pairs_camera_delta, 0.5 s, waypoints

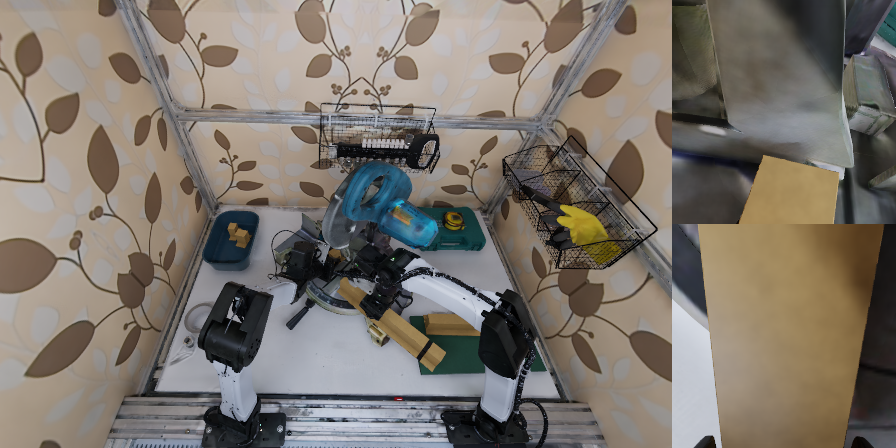R 119 243 856, -8 61 79, 66 -56 50, 64. L -9 119 970, 57 -16 81, 80 31 -50, 26. Camera 909, 2 -65 -76

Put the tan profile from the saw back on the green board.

R: position x=+11 y=+7 z=-10 rotation rx=-3.0 ry=+3.2 rz=-2.0 grip=-1 | L: position x=-54 y=-25 z=-37 rotation rx=+0.9 ry=+0.5 rz=+0.2 grip=-20
